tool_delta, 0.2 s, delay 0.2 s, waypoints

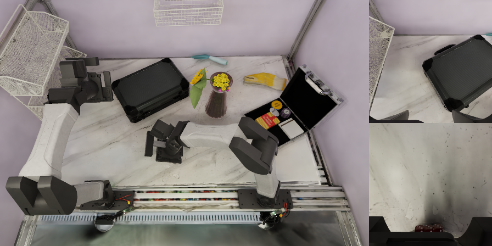R -58 869 314, -33 94 1, 0 -1 100, 44. L -326 657 481, -3 67 74, 100 1 3, 74. Camera 887, -2 88 48, 100 2 0

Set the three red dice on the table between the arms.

R500497503501501500519 L500500500500500500500
